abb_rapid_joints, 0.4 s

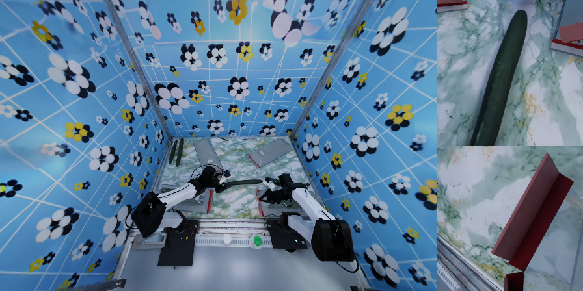R joints 0 58 27 -56 -46 2, 134 -184 80, 4 72 -69, -1 -69 -72, 1. L joints -40 74 35 1 25 18, 221 20 126, 25 -78 -57, -95 -31 1, 55. Camera -135 45 915, 65 3 -76, 1 -100 -4
T_ROB_R: MoveAbsJ [0.3,58.5,26.8,-56.3,-46.0,1.6], vmax, fine, tool0;
T_ROB_R: g_MoveTo 1.1;
T_ROB_L: MoveAbsJ [-40.2,74.0,35.0,1.5,25.0,18.5], vmax, fine, tool0;
T_ROB_L: g_MoveTo 55.3;

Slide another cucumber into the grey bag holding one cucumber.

T_ROB_R: MoveAbsJ [25.5,59.1,32.3,-51.6,-13.7,34.0], vmax, fine, tool0;
T_ROB_R: g_MoveTo 0.0;
T_ROB_L: MoveAbsJ [-15.0,72.2,37.6,-11.4,27.5,22.1], vmax, fine, tool0;
T_ROB_L: g_MoveTo 56.3;
